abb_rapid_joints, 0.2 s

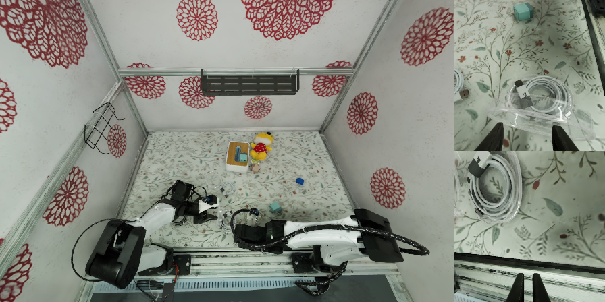R joints 81 82 47 -34 9 90, 75 -7 65, 24 32 -91, -13 -92 -36, 8. L joints -18 74 25 -13 49 52, 188 110 71, 7 -82 -57, -99 -10 2, 44. Camera -134 62 879, 64 -1 -77, -2 -100 0
T_ROB_R: MoveAbsJ [81.2,82.3,47.1,-34.1,9.4,89.9], vmax, fine, tool0;
T_ROB_R: g_MoveTo 7.7;
T_ROB_L: MoveAbsJ [-17.9,74.1,25.0,-13.1,48.9,52.1], vmax, fine, tool0;
T_ROB_L: g_MoveTo 44.2;

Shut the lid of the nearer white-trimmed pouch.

T_ROB_R: MoveAbsJ [84.0,82.1,48.8,-37.9,13.1,108.2], vmax, fine, tool0;
T_ROB_R: g_MoveTo 0.7;
T_ROB_L: MoveAbsJ [-21.7,79.6,20.8,5.4,52.2,44.6], vmax, fine, tool0;
